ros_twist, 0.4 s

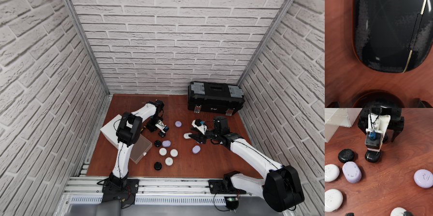R 268 -111 157, 34 79 -51, 91 -41 -1, 44. L 382 126 18, -1 0 -100, -81 58 1, 72. Camera -121 81 877, 63 -1 -78, 0 -100 2

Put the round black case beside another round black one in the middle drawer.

right_twist: {linear: {x: 0.000, y: 0.000, z: 0.000}, angular: {x: 0.00, y: 0.00, z: 0.00}}
right_gripper: {position: 0.043}
left_twist: {linear: {x: -0.001, y: 0.000, z: -0.001}, angular: {x: 0.00, y: 0.00, z: 0.00}}
left_gripper: {position: 0.006}
